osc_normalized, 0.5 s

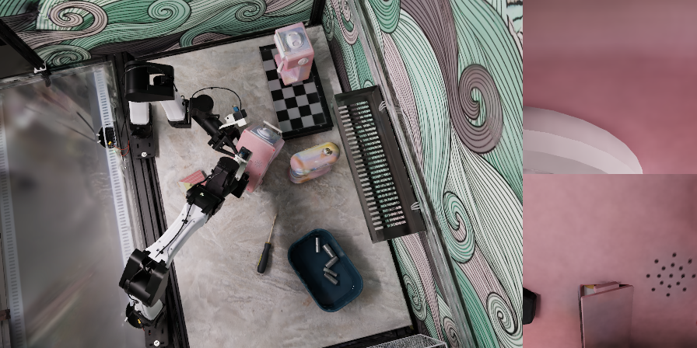R 323 89 140, 43 48 -76, 75 -66 1, 36. L 322 160 110, 61 -78 -13, -44 -47 77, 47. Camera 343 -236 1417, 3 23 -97, 99 -13 0

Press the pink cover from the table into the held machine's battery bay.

[-0.001, 0.018, -0.020, -0.001, 0.019, 0.003, 0.82, 0.000, 0.000, 0.000, 0.000, 0.000, 0.000, 0.98]
